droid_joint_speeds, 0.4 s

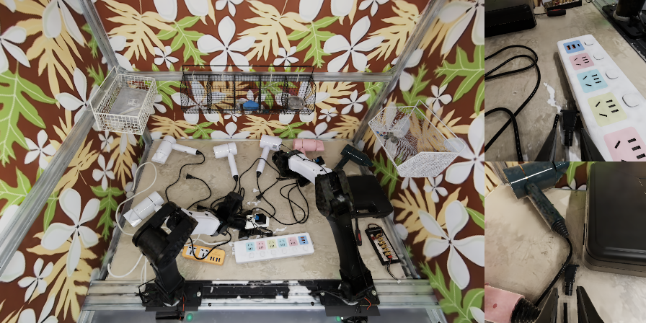R joints 21 140 113 -71 57 105, 461 -270 54, 21 -81 -54, -97 -22 -5, 20. L joints -39 100 38 16 47 42, 209 -18 49, -9 -86 -50, -99 15 -7, 25. Camera -108 68 887, 62 -1 -78, -1 -100 0

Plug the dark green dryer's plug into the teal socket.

[-0.01, 0.16, 0.07, -0.04, 0.00, 0.01, 0.79, -0.01, 0.20, 0.05, 0.04, 0.00, -0.02, 0.76]
